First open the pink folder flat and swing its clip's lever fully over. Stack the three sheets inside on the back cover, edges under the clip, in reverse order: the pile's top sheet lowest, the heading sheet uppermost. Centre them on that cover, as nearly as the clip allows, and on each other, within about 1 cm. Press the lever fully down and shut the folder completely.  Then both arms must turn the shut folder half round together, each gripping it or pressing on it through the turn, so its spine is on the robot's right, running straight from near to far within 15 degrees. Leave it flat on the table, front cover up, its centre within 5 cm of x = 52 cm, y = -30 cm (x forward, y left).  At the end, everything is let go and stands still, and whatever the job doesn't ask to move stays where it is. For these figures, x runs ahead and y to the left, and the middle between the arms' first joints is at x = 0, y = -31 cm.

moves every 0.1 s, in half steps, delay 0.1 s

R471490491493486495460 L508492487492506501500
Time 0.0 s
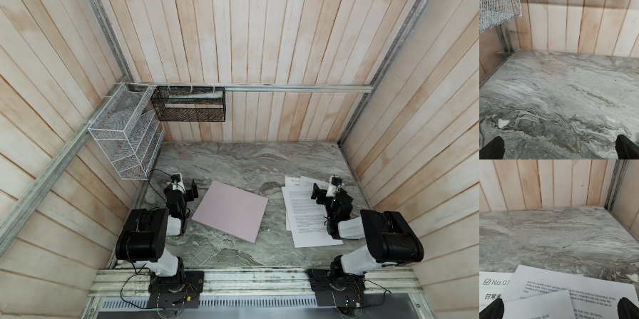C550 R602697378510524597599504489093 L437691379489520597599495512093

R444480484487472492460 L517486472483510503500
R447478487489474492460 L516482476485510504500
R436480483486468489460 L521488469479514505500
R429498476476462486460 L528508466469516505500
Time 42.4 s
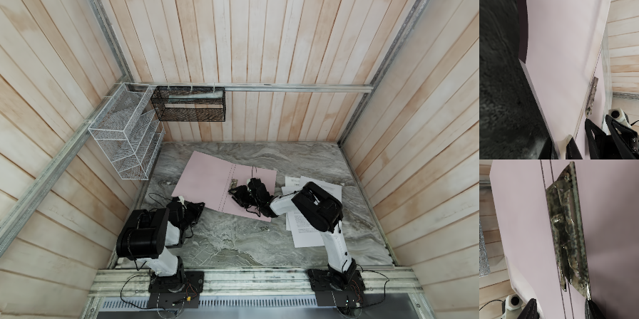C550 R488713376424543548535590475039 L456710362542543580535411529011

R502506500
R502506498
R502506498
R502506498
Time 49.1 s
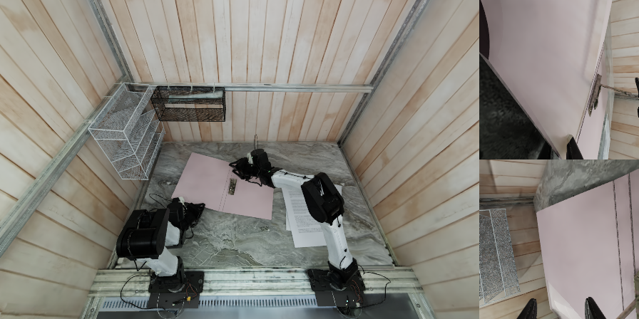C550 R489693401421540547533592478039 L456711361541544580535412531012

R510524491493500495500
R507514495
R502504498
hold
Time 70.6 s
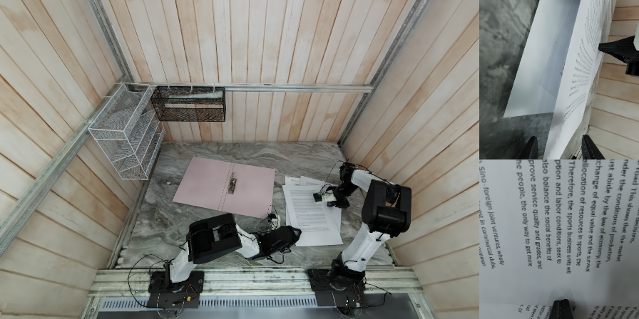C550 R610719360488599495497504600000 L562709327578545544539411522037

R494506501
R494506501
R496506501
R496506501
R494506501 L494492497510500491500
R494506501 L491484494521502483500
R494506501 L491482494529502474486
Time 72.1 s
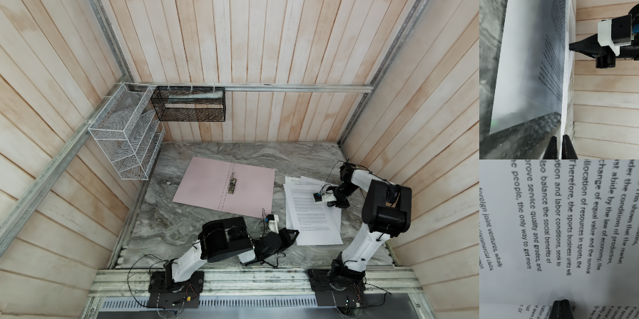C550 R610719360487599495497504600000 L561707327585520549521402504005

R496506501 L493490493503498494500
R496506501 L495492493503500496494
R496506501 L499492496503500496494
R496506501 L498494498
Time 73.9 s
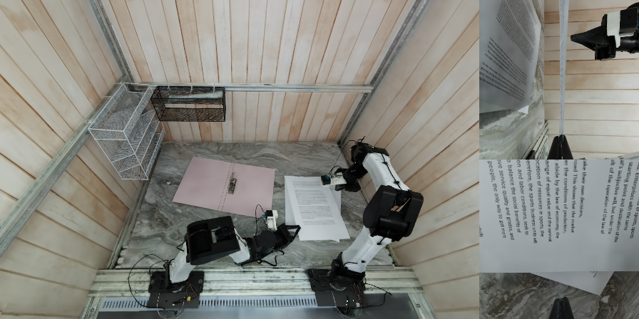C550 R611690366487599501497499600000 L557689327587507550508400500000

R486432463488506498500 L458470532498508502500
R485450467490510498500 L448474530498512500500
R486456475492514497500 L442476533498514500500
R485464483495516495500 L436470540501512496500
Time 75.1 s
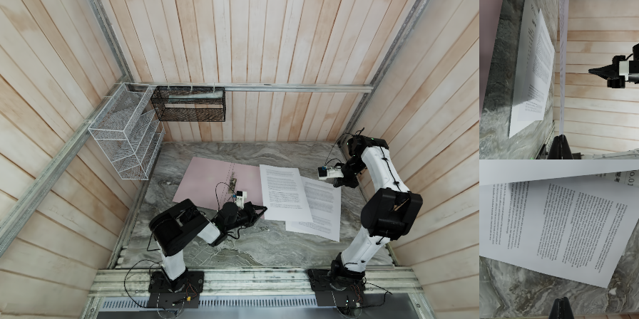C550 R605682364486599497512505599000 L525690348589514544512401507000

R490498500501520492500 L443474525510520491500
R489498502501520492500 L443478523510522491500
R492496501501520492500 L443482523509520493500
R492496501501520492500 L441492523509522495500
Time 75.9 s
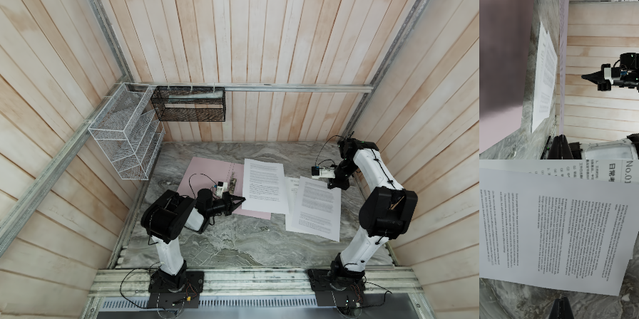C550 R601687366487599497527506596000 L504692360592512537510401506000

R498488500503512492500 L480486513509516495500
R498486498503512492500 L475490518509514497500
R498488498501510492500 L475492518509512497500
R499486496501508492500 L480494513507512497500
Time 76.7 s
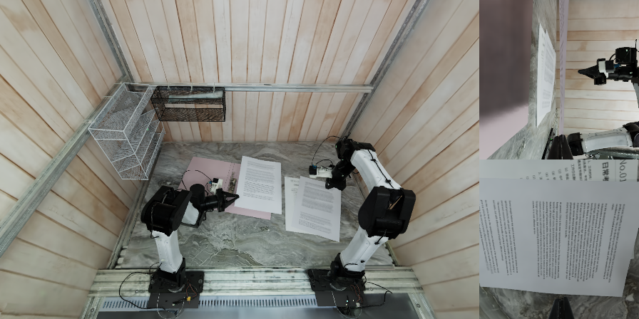C550 R599689367488599499533505594000 L497693364594509532509400502000

R501488494501506494500 L486500510500508500500
R501486494501504494500 L491498507500506500500
R501486494501504494500 L495498505
R503484494501504494500 L497496506
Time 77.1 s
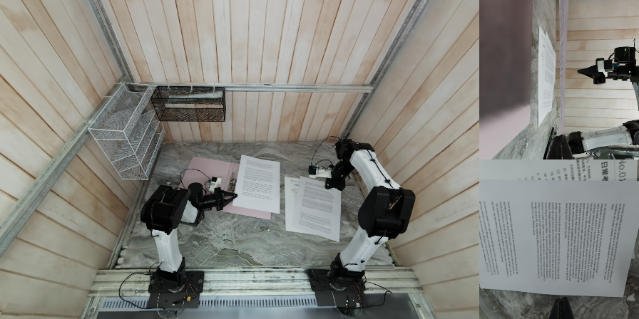C550 R599689367488599499535505594000 L495693365595509531509400501000

R501484494501504494500 L497496506
R503484494501502494500 L497496506
R501484494 L497498506
R503484494
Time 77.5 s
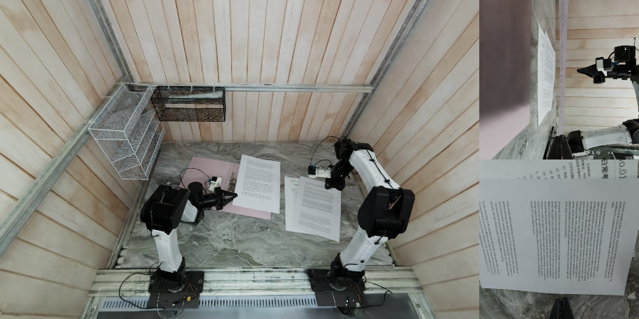C550 R599689367490599498536505593000 L495692365595508530509400501000

R503486496
R500488500
R500492502
R499496504
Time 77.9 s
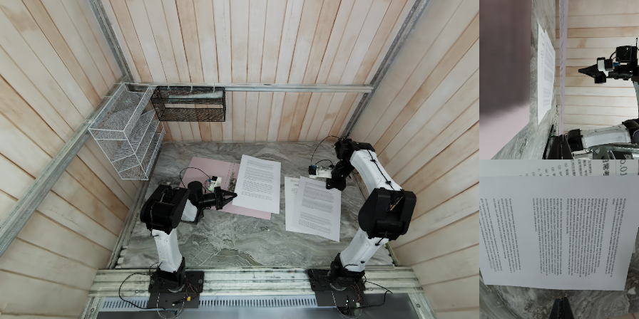C550 R600688366491600499536505593000 L495693365595508529508400501000

hold
hold
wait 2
L497526506500506502500
L494552509501512504500
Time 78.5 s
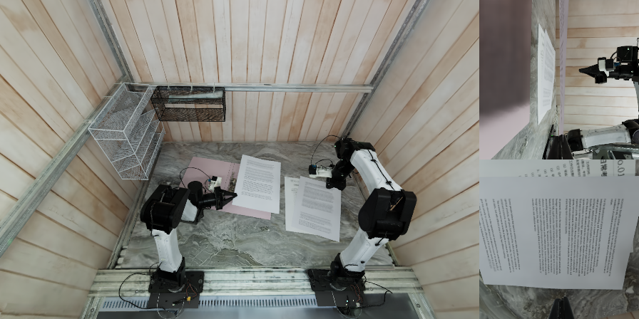C550 R600687366491600499536504593000 L495693365596508528508400501000

L495546507499512504500
L496544497501508506500
L502536490505506507500
L503538492506506511514
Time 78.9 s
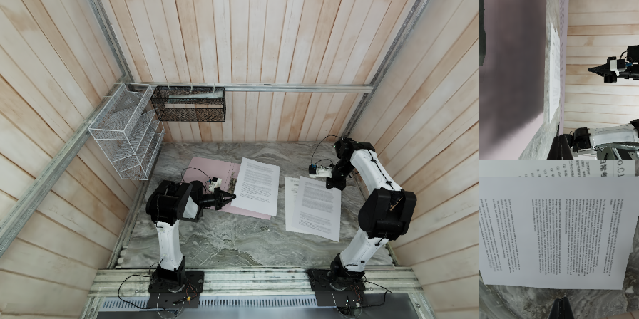C550 R599687366491600499536504593000 L494700367596511525511401501000

L503538492504504515506
L503528494502502523505
L503526494497500530500
L501520496492498535506
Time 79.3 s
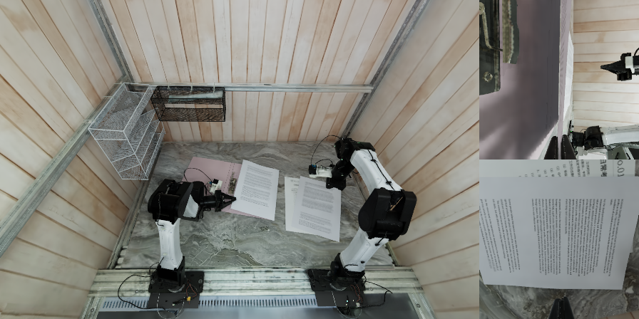C550 R599687366491600499536504593000 L494706367595518524518402500004

L501516496486498536505
L499524492478498537506
L496532487471496538500
L495534483477496531500
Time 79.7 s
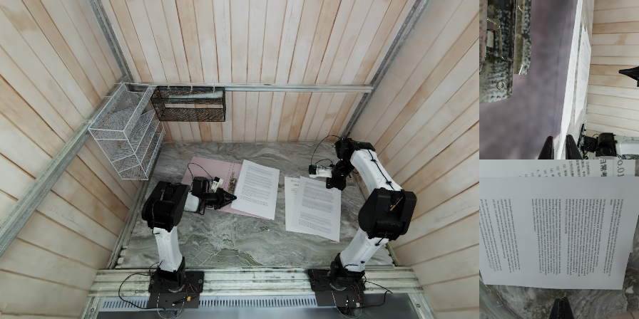C550 R599687366491600499536504593000 L495707369591533523533406504012

L495530483484498522500
L497524483489498514500
L500514490496500510500
L501512494499500506500
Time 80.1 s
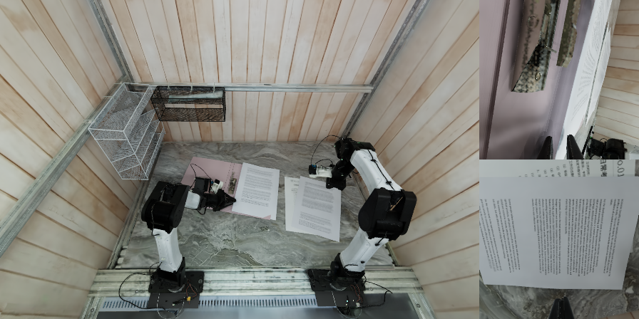C550 R599687366491600499536504593000 L494712368587544521542410512012

L503508494
L503506494
L503506494
L503506494
L503506494
L503506494
L503506492
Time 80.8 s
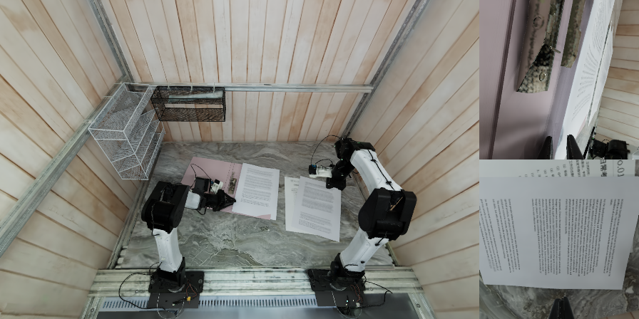C550 R599687366491600499536504593000 L494712368587545522543410512012

L503504494
L501504494
L499504496
L499502496
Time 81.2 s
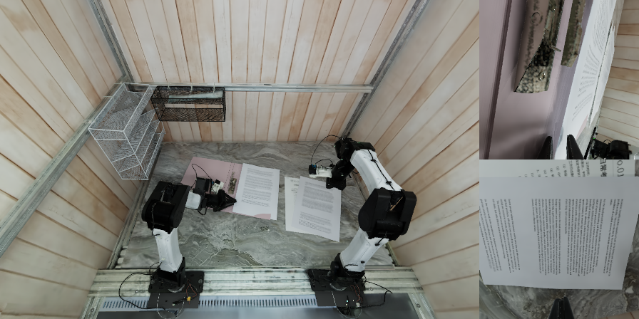C550 R599687366491600499536504593000 L494712368587545522544411512012

L499502496
L499502496
L499502496
L499502496
L499502496
L499502496
L499502496
L497502495
L493500495
L491500494
L489500492
L491500492496500501496
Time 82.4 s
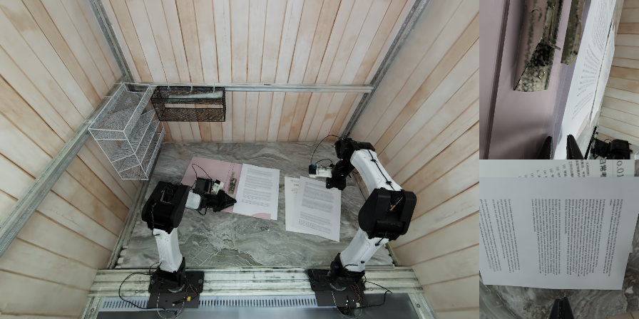C550 R599687366491600499536504593000 L494712367587545521544411511013

L491502494
L492500497
L494498499
L494498501
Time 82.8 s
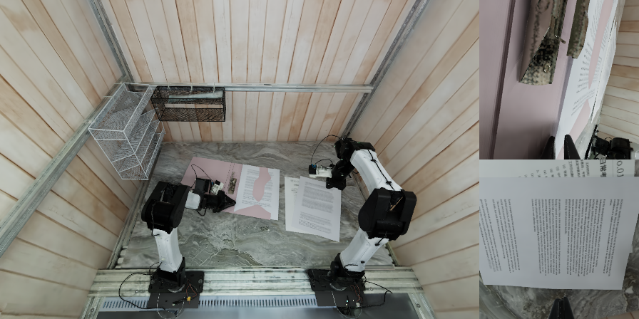C550 R599687366491600499536504593000 L494713366587546520544411511008

L494498501
L496498501
L498498502
L497498504
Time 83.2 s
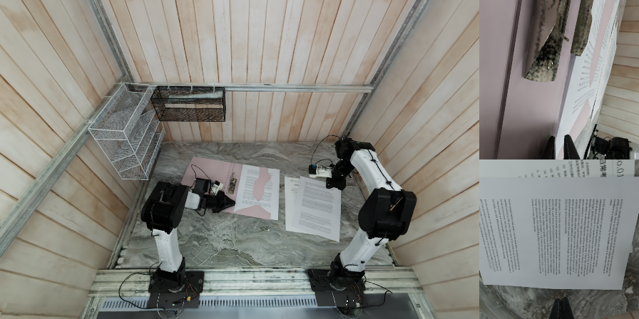C550 R599687366491600499536504593000 L494713366587546520544411513008

L499498504
L499498504
L499498504
L499498504
L499498504
L499498504
R471502505500498500500 L499498504
R441504512500496500500 L499498504
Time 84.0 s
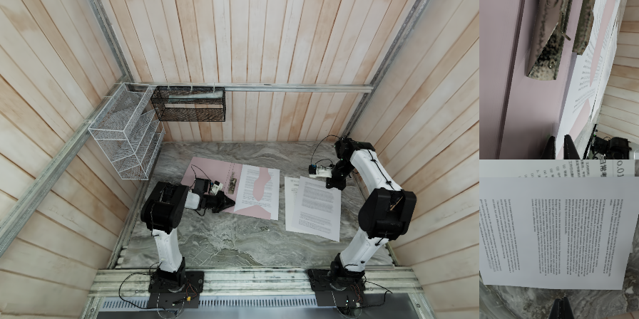C550 R599687366491600499536504593000 L493713366587546520544411513008

R422506517500494500500 L499498504
R416506518502494500500 L499498504
R420506519502498500500 L499498504
R424504520502500500500 L501498504
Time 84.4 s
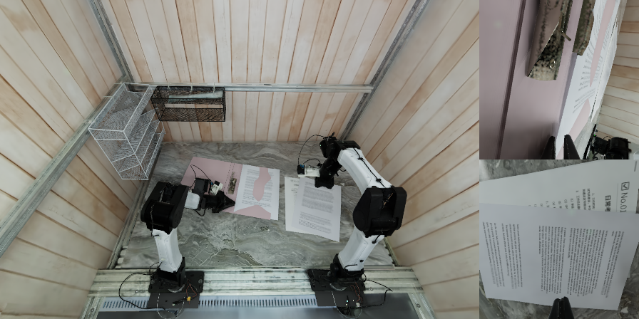C550 R586688368491600498530504595000 L493713366587546520544411513008

R421504521502500500500 L501498504
R421504521500500500500
R422504519500500500500 L501498504
R420506519500498498500 L502498502
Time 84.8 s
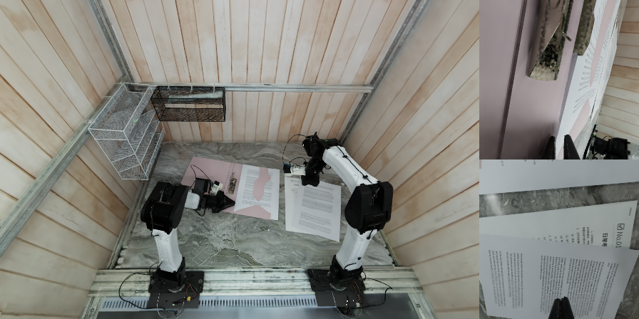C550 R572689372491600499526503597000 L493713366586546520544411514008

R422506515
R429506512498500498500
R454504507
R467502503496502497500
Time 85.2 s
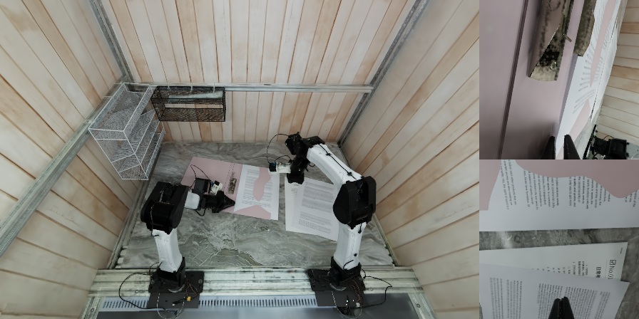C550 R558690376490599500522503598000 L493713366586546520544411514008

R473502502
R471500503498500498500
R471502501
R478502498
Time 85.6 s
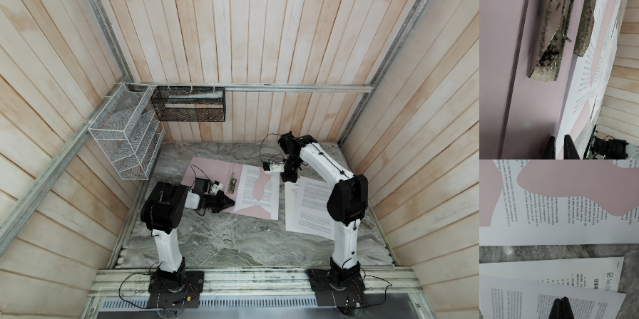C550 R552691377490599499521503598000 L493713366586546520544411514008

R484502499
R488502498497500495500
R488502500
R488502500
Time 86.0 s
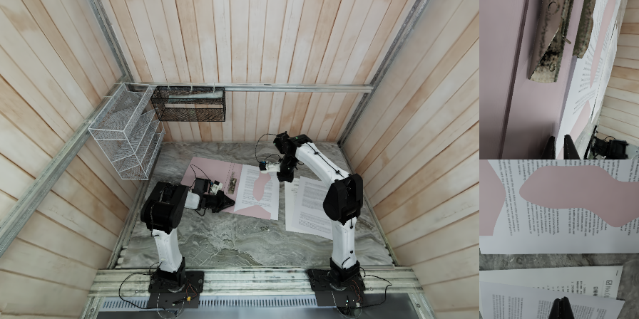C550 R549691378490599499521503598000 L493713366586546521545411513008

R490504498
R497502495
R503502496
R507500495
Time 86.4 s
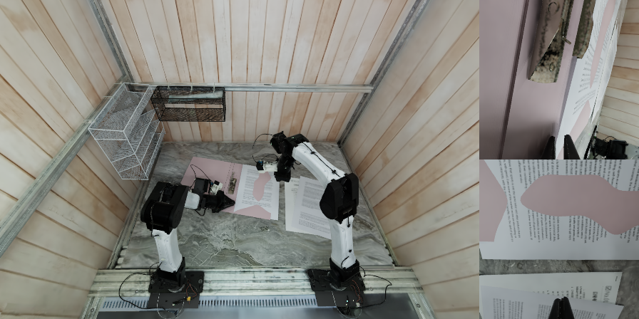C550 R546691378490599498520503598000 L493713366586546521545411513008

R507500497
R507500497
R507500497
R504500499
R504500499
hold
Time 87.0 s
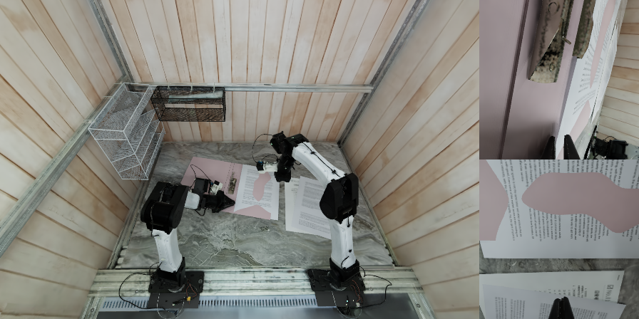C550 R547691378491600498521504598000 L493713366586546521545411513008

hold
hold
hold
hold
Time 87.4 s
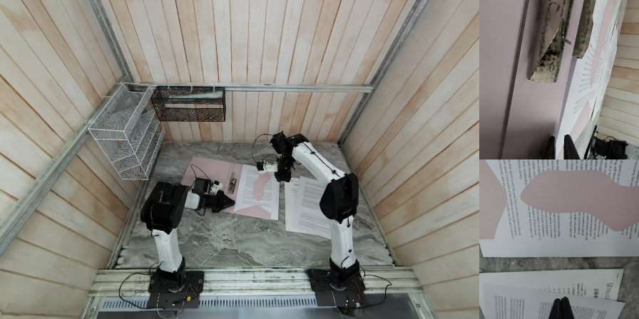C550 R547691378492600498521504598000 L493713366586546521545411513008

R507530495500498502500 L498494498500500498508
R514558490501498504500 L497492495500500498508
R518580487 L497492493500500500505
R512568500511498510500 L497494491498500500510
R501546518518498515500 L500496490498500502510
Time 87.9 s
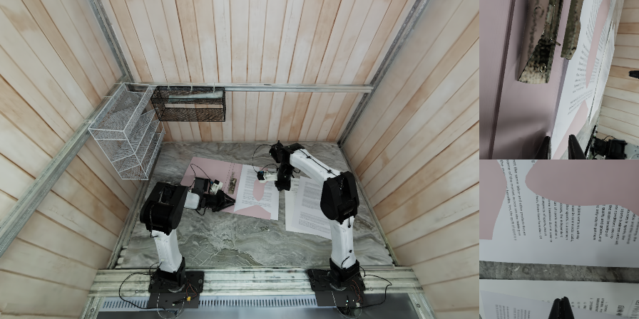C550 R550705372495599490521511597000 L493711367587545521544411511017

R500532526519498517500 L500498490496500501506
R498526526519498517500 L500502488
R496508522516498515500 L498504489494500501500
R494502521514498513500 L498506489494500501500
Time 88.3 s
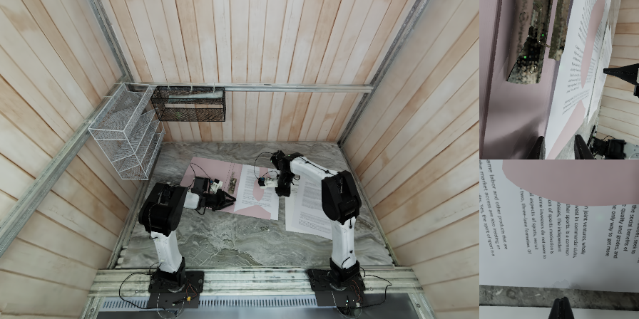C550 R551715372493600493521509597000 L493710367587545522544411510025

R492498521514498513500 L498506489494500501500
R496498513511498510500 L498506489494500501500
R499500508507498509500 L498506489494500501500
R498498510507498509500 L497504491
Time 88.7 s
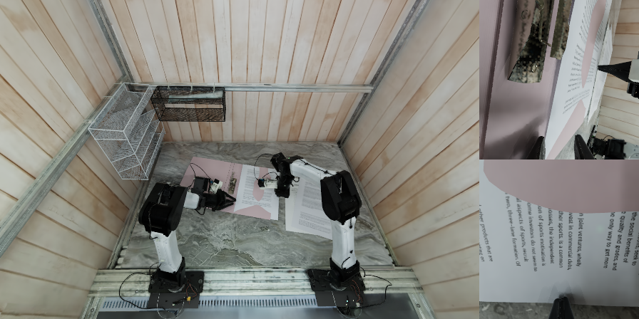C550 R550718373492600496520506598000 L493710367587545521544411511025

R499502508507498509500 L499504494
R499506506505498509500 L499504494
R501506506503498507500 L501504496
R501508506503498507500 L501504496
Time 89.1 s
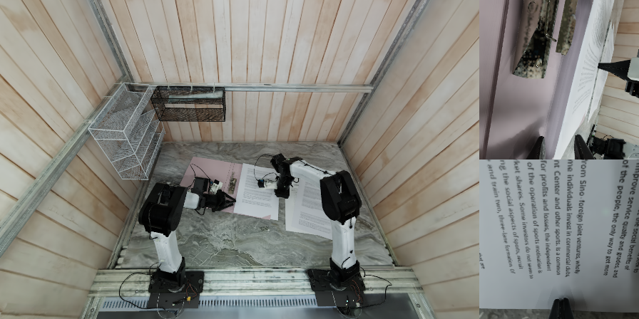C550 R550719374491600497520505598000 L493711366586546521544411513025

R501508504503498507500
R501508504503498507500
R501506504503498507500
R501506504503498507500
R501506504503498507500
R501506504
